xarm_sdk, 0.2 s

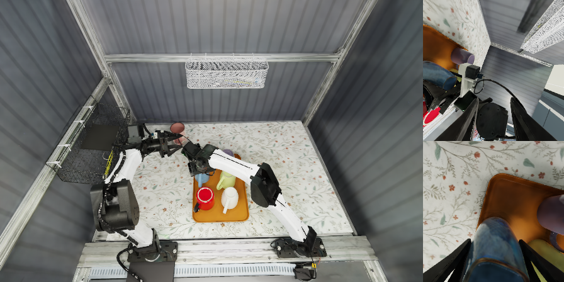R 353 107 83, 34 9 -94, 26 -97 0, 75. L 394 200 262, 36 -90 -23, 37 -9 92, 49. Camera -124 61 901, 63 -1 -78, -2 -100 -1
right.set_servo_cartesian([352.8, 107.3, 82.7, 179.8, -20.3, 15.0])
right.set_gripper_position(698)
left.set_servo_cartesian([393.7, 200.1, 261.7, 104.3, 17.7, 26.1])
left.set_gripper_position(459)

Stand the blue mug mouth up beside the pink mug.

right.set_servo_cartesian([356.4, 104.3, 141.0, 185.1, -23.0, 6.9])
right.set_gripper_position(305)
left.set_servo_cartesian([393.7, 200.0, 261.6, 104.3, 17.7, 26.1])
left.set_gripper_position(470)
